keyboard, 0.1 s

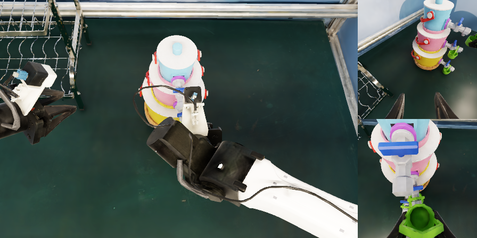R 57 661 294, -4 68 74, 100 -3 8, 35. L -202 610 322, 69 47 56, 63 -1 -77, 40. Camera 866, 4 90 43, 100 -5 0

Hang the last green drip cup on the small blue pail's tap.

R> a1 w3 x15
